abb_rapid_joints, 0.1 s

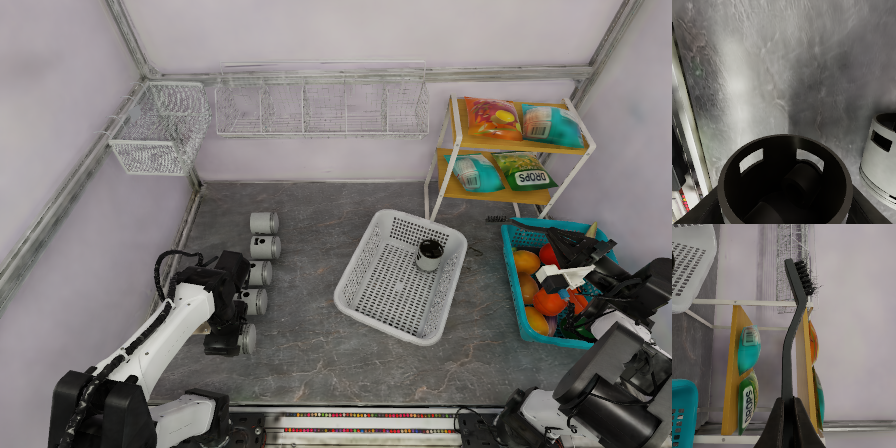R joints -46 77 35 51 -80 -82, 319 -398 277, 83 55 2, -2 -1 100, 8. L joints -11 68 46 -68 -5 -101, 170 289 88, 0 9 -100, 100 0 0, 65. Camera -120 39 852, 63 2 -78, 1 -100 -2
T_ROB_R: MoveAbsJ [-46.1,77.1,34.9,50.5,-79.7,-81.6], vmax, fine, tool0;
T_ROB_R: g_MoveTo 8.2;
T_ROB_L: MoveAbsJ [-10.7,68.4,45.8,-67.8,-5.4,-101.3], vmax, fine, tool0;
T_ROB_L: g_MoveTo 65.1;

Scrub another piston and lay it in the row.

T_ROB_R: g_MoveTo 0.0;
T_ROB_L: MoveAbsJ [-10.6,69.1,45.3,-66.4,-5.6,-100.7], vmax, fine, tool0;
T_ROB_L: g_MoveTo 50.3;
